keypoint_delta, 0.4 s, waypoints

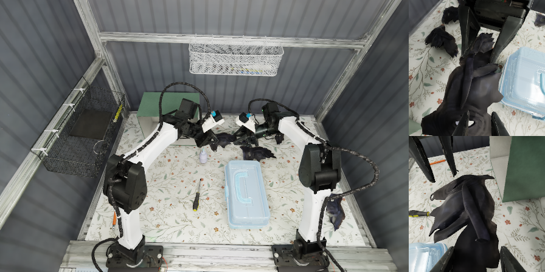R 148 705 549, -87 49 2, 9 13 99, 45. L 46 663 517, 73 65 20, 32 -8 -94, 21. Camera 877, 1 78 62, 100 -1 0

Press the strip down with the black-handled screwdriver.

R500500501501501509499498488 L491497401471531549388539560
